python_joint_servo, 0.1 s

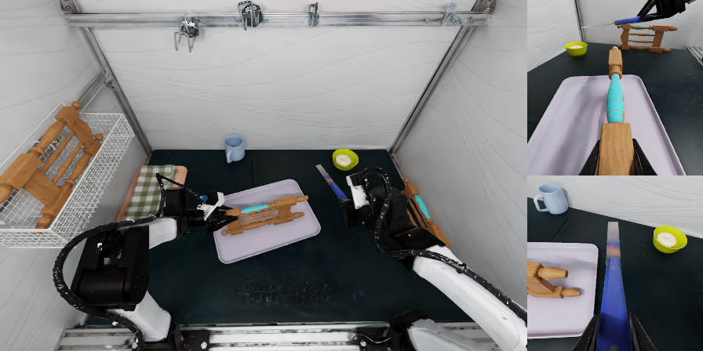R joints 18 63 42 -10 3 -2, 341 -201 193, 82 22 -52, 29 -96 6, 27. L joints 1 98 44 8 72 45, 339 152 124, 23 -95 -22, -97 -24 1, 26. Camera -58 59 795, 64 -1 -77, -2 -100 0
right.servo_j([0.308, 1.095, 0.729, -0.182, 0.050, -0.039])
right.gripper.move(0.027)
left.servo_j([0.010, 1.719, 0.760, 0.144, 1.255, 0.784])
left.gripper.move(0.026)

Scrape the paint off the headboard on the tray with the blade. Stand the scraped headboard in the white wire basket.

right.servo_j([0.218, 1.131, 0.819, -0.260, -0.285, -0.251])
right.gripper.move(0.020)
left.gripper.move(0.020)
